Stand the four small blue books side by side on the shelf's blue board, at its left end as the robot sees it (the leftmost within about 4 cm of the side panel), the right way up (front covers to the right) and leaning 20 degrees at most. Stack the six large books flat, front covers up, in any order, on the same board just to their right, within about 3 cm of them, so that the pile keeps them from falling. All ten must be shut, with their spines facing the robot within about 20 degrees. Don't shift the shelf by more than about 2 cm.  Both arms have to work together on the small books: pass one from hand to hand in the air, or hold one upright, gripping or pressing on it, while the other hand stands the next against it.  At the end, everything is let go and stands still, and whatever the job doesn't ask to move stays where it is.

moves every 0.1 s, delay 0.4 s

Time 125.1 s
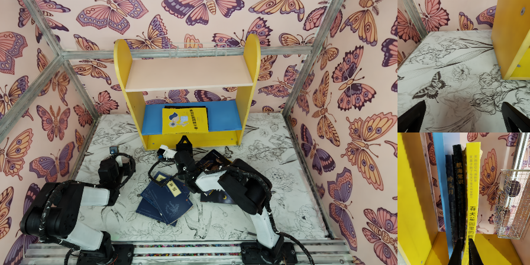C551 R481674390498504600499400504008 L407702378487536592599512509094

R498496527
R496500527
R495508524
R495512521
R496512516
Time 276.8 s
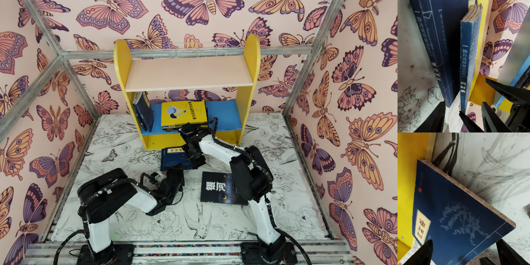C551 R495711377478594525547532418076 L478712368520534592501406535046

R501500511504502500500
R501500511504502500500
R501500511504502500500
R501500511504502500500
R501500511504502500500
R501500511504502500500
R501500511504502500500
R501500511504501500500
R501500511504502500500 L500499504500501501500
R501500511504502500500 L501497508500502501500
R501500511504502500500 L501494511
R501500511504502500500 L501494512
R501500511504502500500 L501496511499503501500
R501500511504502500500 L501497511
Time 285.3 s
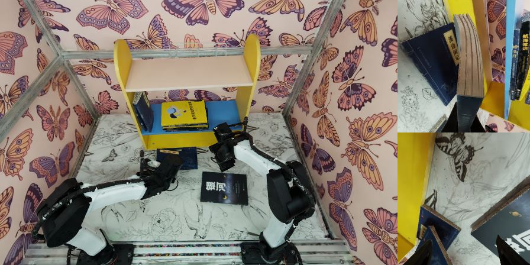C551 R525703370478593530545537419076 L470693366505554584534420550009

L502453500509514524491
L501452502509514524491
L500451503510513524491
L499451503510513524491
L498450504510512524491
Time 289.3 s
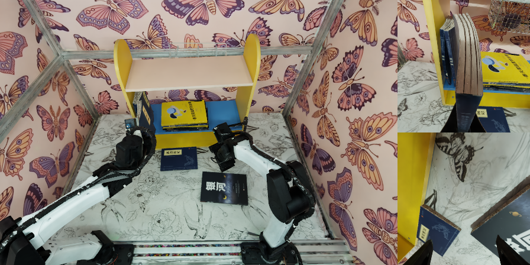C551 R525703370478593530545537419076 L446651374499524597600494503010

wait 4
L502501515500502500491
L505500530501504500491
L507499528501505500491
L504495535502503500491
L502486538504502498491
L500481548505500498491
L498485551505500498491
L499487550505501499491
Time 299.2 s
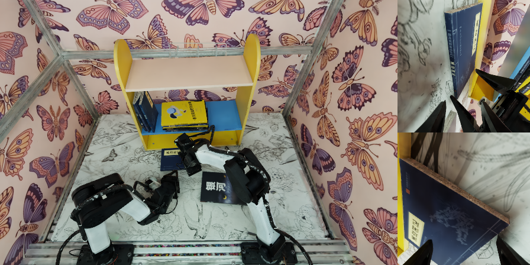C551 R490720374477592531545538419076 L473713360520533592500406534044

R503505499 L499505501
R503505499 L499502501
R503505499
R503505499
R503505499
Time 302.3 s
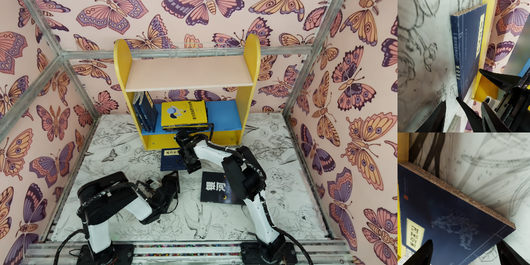C551 R490721376480595524546531417076 L473716362519535592503406535044

R498470522508500503500 L504497504
R498469522508500503500 L504496503
R497470522509500504500 L503496502
R497470522509500504500 L503497502
R497471521509500504500 L503497502
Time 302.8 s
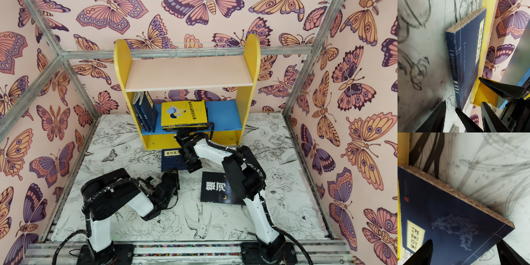C551 R491719376481596523547529417076 L472717365518535592502406535044

R497472519509500504500 L503497502
R497472519509500504500 L502498502
R497472520509500504500 L502499501
R497472519509500504500
R497472520509500504500
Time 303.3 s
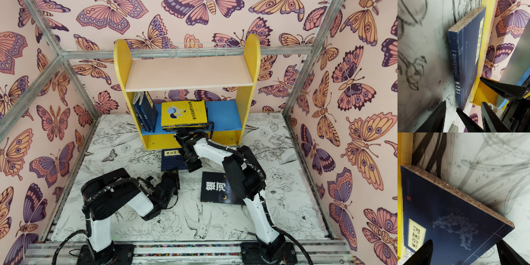C551 R491719376482596523547529416076 L473716366520534592502406534044

R497472519509500504500
R497473519509501504500
R497475519509501504500
R497478518509501504500
R498484517508501503500
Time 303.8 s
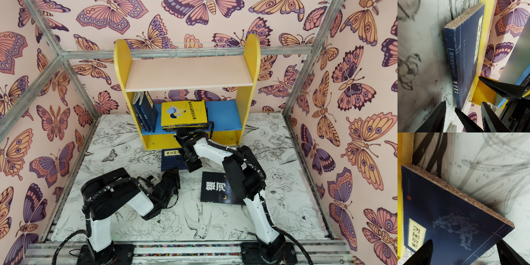C551 R491718376482596522548529417076 L473716366520534592501406534044

R499489517507502502500
R499493516506502502500
R499495516506502502500
R499496516506502502500
R500496516506502502500
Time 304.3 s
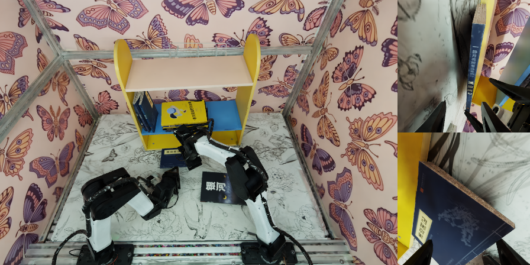C551 R491714376479595524548531418076 L473716366520534592501406534044

R499496516506502502500
R499496515506502502500
R499496516506502502500
R499496516506502502500
R499496516506502502500
R499496516506502502500
R499496516506502502500
R499496516506502502500 L501500505
R499496516506502502500 L502500510499502500500
R499496516506502502500 L501501514
R499496516506502502500 L499502515499501501500
R499496515506502502500 L498505514
R499496516506502502500 L499505513498501502500
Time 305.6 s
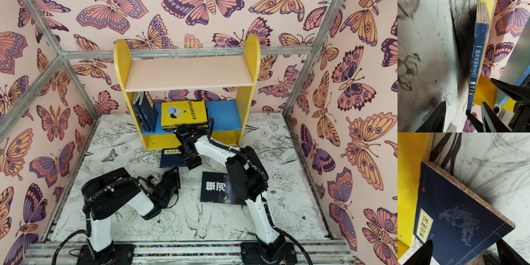C551 R491713376479595524548531418076 L474715367521533592500406534044

R499495517507503502500 L498503512498501502500
R498495519507504503500 L498501512498501502500
R499498509507503502500 L498499512
R501500498506502502500 L497497513499500501500
R506497491506500501500 L498502507
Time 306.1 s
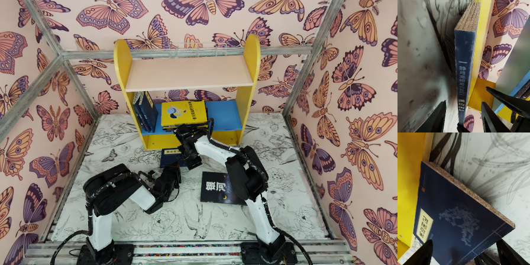C551 R491713376479595524548531418076 L473714374520532593499406533044

R511497484504499500500 L499506502
R521494481501497498500 L499512498498501502484
R530495477498496497500 L500514497498501502484
R540506471493495496500 L500509497499501501475
R542518463488494495500 L501502498500501500484
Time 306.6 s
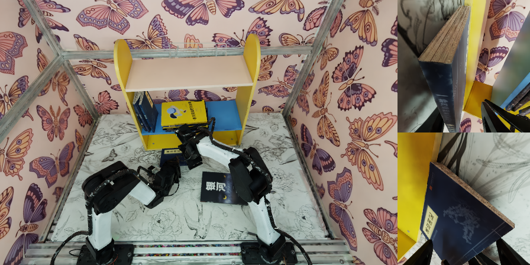C551 R491709377475591532546540421076 L473713378519532593499405532044

R537528459486493495500 L501496500501501499492
R531533459484494496500 L501497499497501499494
R526533459483496497500 L501498499492502499494
R524531460483498499500 L502499498488503499494
R524529460484499500500 L501503498484503499504
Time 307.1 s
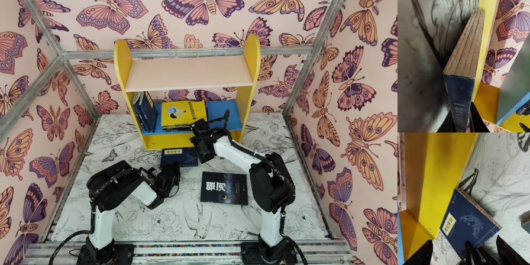C551 R508699380477587543544549425076 L472718378519535592501406535015

R513530461484497500500 L500502499480503498490
R501530462483495500500 L499500500477503498495
R491532464483494500500 L498502500479502498500
R489534463483494500500 L497505500483501499500
R489533463483494500500 L496505500487501499500
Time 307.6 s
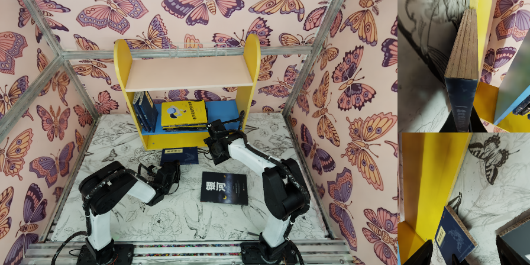C551 R522699378481587545541548423076 L473712379519538590502408539010

R489534463482495500500 L496504501490501499500
R490530466484495500500 L496503501491500499500
R493525472486497500500 L496501502492500499500
R498520480489499500500 L495500503493500499500
R501514489493500499500 L495498504494499499500
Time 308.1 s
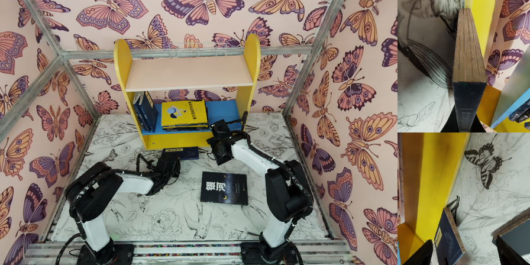C551 R522700377480588542543547423076 L474709381520549585500414550010

R502507495496500499500 L495499504495499499500
R501502499 L495499504496499499491
L495500503497499499491
R500498502 L495500503498499499491
R500498502 L495500503
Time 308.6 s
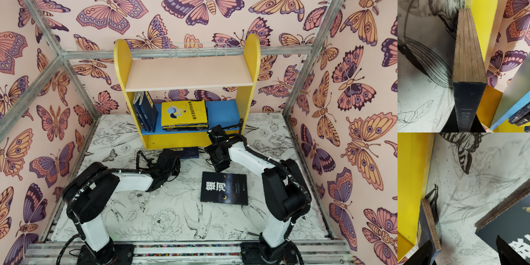C551 R520706369478593530545537419076 L474708382521553582500416554010

R500498502 L495500503
R500498502 L495500503
R500498502 L495500503
R500498502 L495500503
R500498502 L495500503
R500498502 L495500503
R500498502 L495500503
R500498502 L495500503
R500498502 L495500503
R500498502 L495500503
R500498502 L495500503
R500498502 L495500503
R500498502 L495500503
R500498502 L495500503
R503498498503497496500 L492497497498499501491
R507499494506494492500 L490494492498498503491
R509499489508492488500 L488491486498497505491
R512498486509490486500 L486489481497497507491
R513496479510489485500 L486479474500499512491
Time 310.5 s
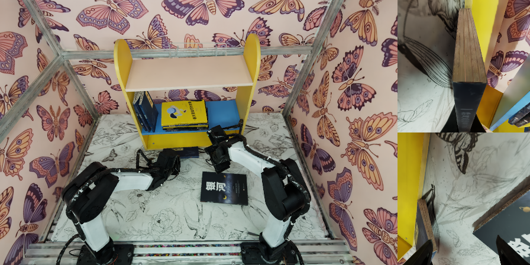C551 R521706369479593530545537419076 L474707382521554582500416555010

R513495475511487484500 L490471469503502516491
R513496469511486483500 L493467469505505519491
R512496469511485483500 L492467474506506522491
R513496470512486483500 L489472481506506525491
R514497471512486482500 L488474485506506526491
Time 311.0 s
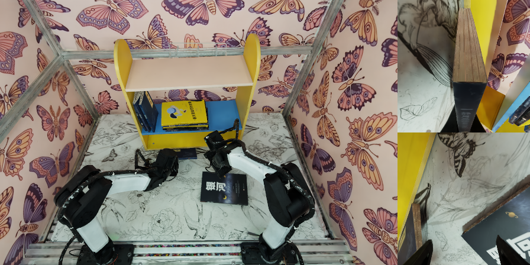C551 R524706364490593536561534429076 L471703376516556581507418556010

R515498471512487482500 L489468490507507526491
R516498471512487482500 L490461493509507525491
R517498471512488482500 L489455496510507524491
R517498471512488482500 L487455498510507525491
R517498471512489482500 L485455500509507525491
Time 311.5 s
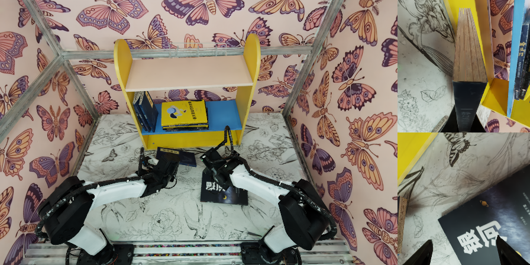C551 R527704352500589546581528448076 L471696369510556582536421550010

R519500469511489481500 L484455502509507526491
R521501468511490481500 L484454502509507525491
R523502468511491481500 L482453503509506525491
R519505467508488482500 L481452503509506525491
R515507465506485482500 L481452503509506525491
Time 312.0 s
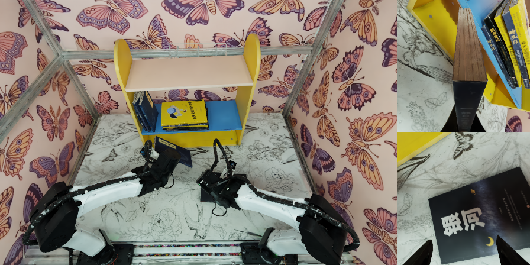C551 R528701340504581559593518469076 L469683369505551586562431537010

R515507477504490486500 L481452503510506525491
R517506489503497490500 L479452504510506525491
R518504499503502494500 L478452504510505525491
R517503501503503495500 L478451504510505524491
R516504501502503496500 L478453504511506523491
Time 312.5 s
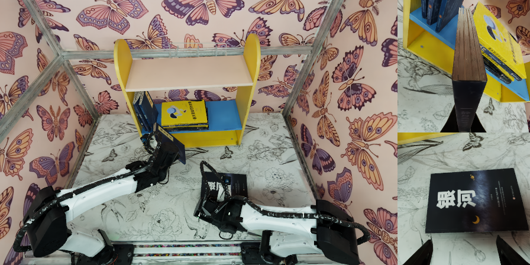C551 R527701327503575567600502493076 L467671371503545589583449522010

R515504501502503496500 L477455503511507523491
R512503500501502497500 L476460503512507522491
R507501500 L477464502513508520491
R504500501 L477475500512506514491
R502500501 L479487497509503509491
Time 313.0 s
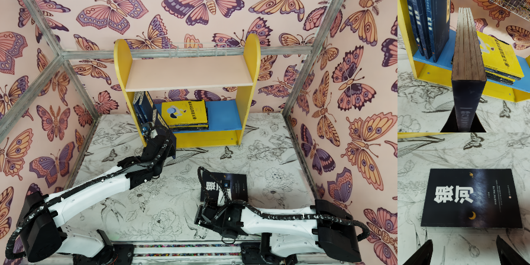C551 R530701327506573568600499492076 L462660374501538592597476509010

L483492497507501504491
L487492497506501501491
L487490497506500499491
L487488497506499498491
L488488497506499497491
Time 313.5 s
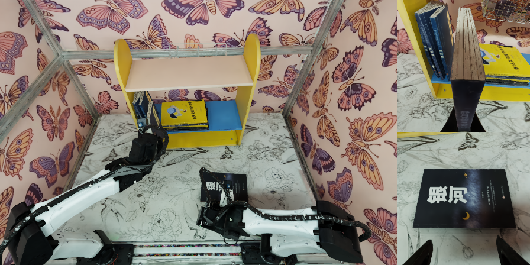C551 R532701327508573568600498491076 L454655375500531595600495502010

L488489497506499497491
L488490497505499497491
L491489497505500497491
L494487497505500496491
L495487497505500496491
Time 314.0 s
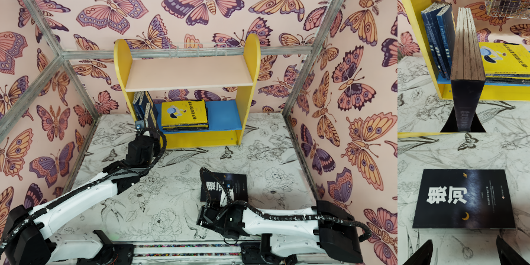C551 R532701327508573568600498491076 L451657374498530595600498502010

L496487497505500496491
L496488497505500496491
L495488497505500496491
L496489497504500497491
L498492499503500498491
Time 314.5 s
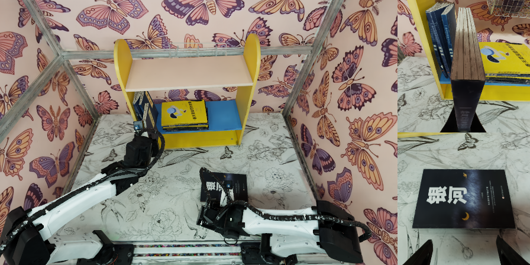C551 R532701327508573568600497491076 L450657375498529596600499503010

L500497500
hold
L500503500
hold
hold
